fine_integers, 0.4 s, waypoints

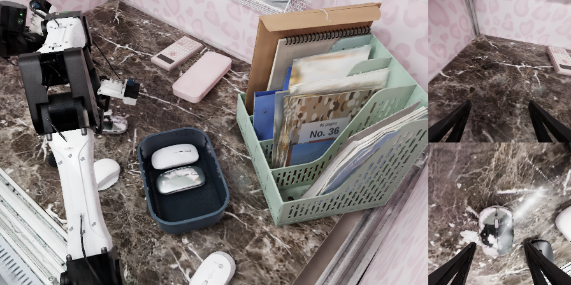R 281 57 42, 0 -13 -99, -75 -66 9, 76. L 389 354 76, 86 17 -48, 23 -97 7, 89. Camera -39 -567 691, 51 41 -75, 64 -77 1
28078,5718,4177,27575,-12340,870,7564,38908,35382,7552,-26276,-3622,-15621,8920

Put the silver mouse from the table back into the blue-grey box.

28087,5869,2087,27829,-12309,483,7638,38908,35385,7552,-26259,-3635,-15630,8920
